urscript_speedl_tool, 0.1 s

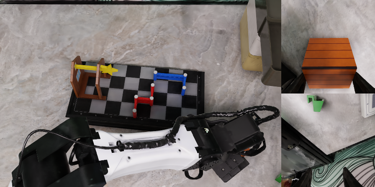R 417 592 156, 21 96 -16, 57 1 82, 51. L 194 700 239, 39 88 28, 57 1 -82, 77. Camera 731, -1 87 50, 100 1 0

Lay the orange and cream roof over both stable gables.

speedl(in_tool([0.000, 0.000, 0.000, 0.00, 0.00, 0.00]), a=5) # right
rq_move(112) # right
speedl(in_tool([0.124, -0.001, -0.205, 0.00, 0.09, 0.00]), a=5) # left
rq_move(156) # left
